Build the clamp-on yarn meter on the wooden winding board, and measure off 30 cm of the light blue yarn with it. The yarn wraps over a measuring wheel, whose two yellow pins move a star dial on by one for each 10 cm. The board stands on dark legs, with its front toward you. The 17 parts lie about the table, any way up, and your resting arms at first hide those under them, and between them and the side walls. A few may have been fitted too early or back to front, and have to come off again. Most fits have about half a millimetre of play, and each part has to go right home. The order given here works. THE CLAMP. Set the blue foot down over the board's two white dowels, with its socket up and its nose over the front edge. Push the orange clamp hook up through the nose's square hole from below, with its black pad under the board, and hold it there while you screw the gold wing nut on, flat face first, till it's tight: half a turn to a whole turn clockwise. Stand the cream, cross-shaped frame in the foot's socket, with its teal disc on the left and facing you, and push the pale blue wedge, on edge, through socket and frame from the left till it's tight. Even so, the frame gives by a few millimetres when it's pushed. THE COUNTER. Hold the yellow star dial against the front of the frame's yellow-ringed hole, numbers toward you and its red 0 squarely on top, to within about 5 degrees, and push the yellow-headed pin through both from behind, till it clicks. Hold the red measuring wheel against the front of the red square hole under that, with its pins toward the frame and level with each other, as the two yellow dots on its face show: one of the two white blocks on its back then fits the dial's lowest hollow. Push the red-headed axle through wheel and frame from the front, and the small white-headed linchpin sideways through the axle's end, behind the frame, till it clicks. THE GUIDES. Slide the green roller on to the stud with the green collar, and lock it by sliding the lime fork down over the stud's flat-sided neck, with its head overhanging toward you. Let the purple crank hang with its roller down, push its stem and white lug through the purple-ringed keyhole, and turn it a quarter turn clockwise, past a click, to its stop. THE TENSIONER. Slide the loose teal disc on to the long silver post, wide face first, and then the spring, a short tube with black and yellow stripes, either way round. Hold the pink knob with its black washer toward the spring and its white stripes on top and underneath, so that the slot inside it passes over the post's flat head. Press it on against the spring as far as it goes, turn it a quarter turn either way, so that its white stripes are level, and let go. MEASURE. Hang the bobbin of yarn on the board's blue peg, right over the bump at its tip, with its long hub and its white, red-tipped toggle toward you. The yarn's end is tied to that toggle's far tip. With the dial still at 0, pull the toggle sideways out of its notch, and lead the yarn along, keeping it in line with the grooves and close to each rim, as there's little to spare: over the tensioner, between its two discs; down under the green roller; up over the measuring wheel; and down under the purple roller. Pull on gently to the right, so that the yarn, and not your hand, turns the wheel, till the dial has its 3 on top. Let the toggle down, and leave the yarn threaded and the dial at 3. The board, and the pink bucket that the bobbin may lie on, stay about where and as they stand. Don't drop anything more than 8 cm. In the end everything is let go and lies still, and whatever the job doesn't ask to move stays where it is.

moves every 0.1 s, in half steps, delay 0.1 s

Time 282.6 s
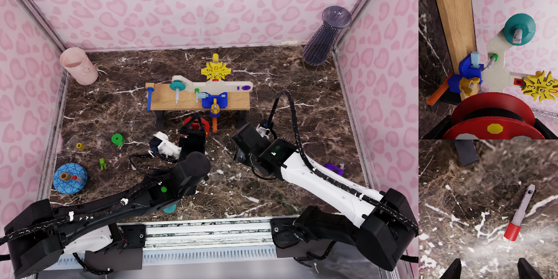C569 R528697313489593536595521476058 L488666325511526596505404526076

R453444516526446523500
R453442516528446524500
R452440518528446524500
R452438518529446525500
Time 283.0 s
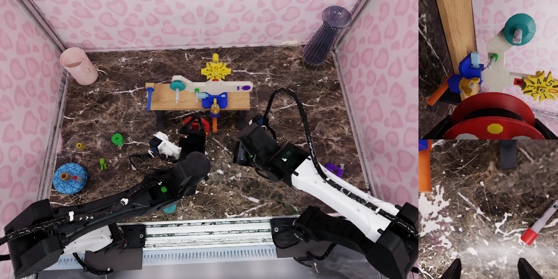C569 R523690314472587540595530502058 L488666325511526596505404526076

R452436518529446525500
R450434516531444526500
R450430516531444526500
R449428514533442527500
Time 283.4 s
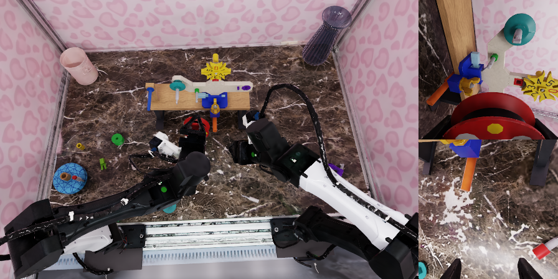C569 R519684315454580539588536529058 L488666325511526596505404526076

R448424513533442530500
R446418512535442531500
R445414513537442532500
R445412513539442533500
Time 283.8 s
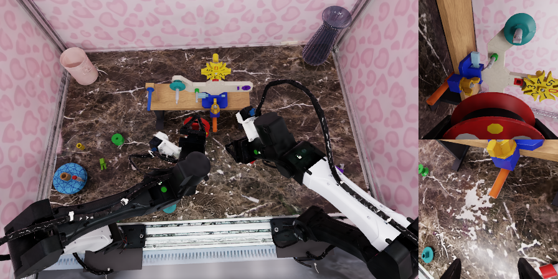C569 R515679316439572533575540552058 L488666325511526596505404526076

R446412516539440533500
R446416516539440533500
R445424513540440531500
R447426510539440533500
